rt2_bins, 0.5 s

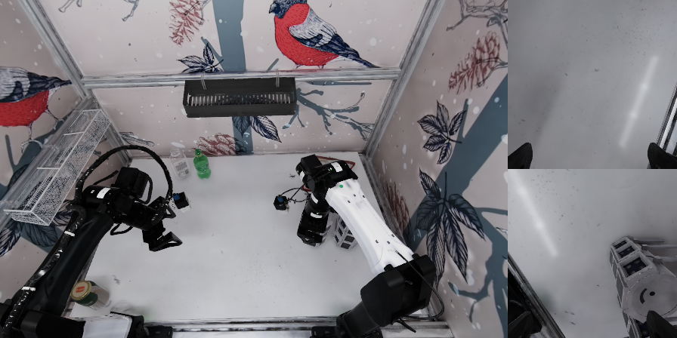R 259 -206 217, 2 6 -100, 94 -33 0, 94. L 248 191 231, 16 -46 -87, -92 -39 3, 94. Camera -97 -62 895, 65 2 -76, 0 -100 -3

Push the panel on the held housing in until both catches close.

1 128 128 128 128 128 128 1 128 128 128 128 128 128 2
